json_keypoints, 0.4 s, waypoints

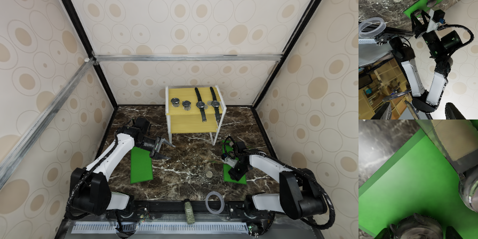R 179 -278 19, 0 -2 -100, 66 -75 1, 55. L 209 89 238, -15 -91 -38, 80 -34 50, 55. Camera -119 53 876, 64 0 -77, 0 -100 1
{"right": {"points": [179.2, -276.3, 139.2, 153.8, -250.2, 18.9, 203.4, -306.2, 19.6]}, "left": {"points": [226.6, 198.7, 284.2, 238.6, 76.8, 256.6, 179.0, 102.0, 219.7]}}

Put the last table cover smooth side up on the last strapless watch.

{"right": {"points": [180.4, -275.7, 159.6, 155.6, -249.8, 39.2, 204.7, -305.3, 40.0]}, "left": {"points": [222.8, 152.2, 306.0, 212.6, 34.1, 264.5, 174.1, 76.9, 218.1]}}
